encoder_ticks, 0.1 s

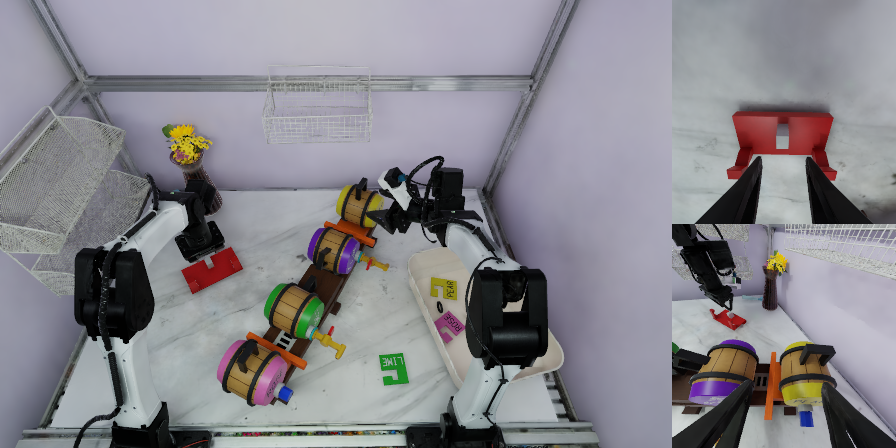R joints 1 103 79 -8 -51 -36, 479 -165 228, 52 78 -34, 85 -50 14, 68. L joints -6 119 99 -60 -8 -39, 439 282 82, 18 12 -98, 55 -84 0, 44. Camera -126 -55 884, 64 -1 -77, -2 -100 0
2059,3222,2941,1962,1470,1643,68,1985,3403,3171,1362,1957,1609,44

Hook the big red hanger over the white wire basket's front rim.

2047,3293,3013,1965,1405,1685,68,1985,3403,3171,1362,1957,1609,44
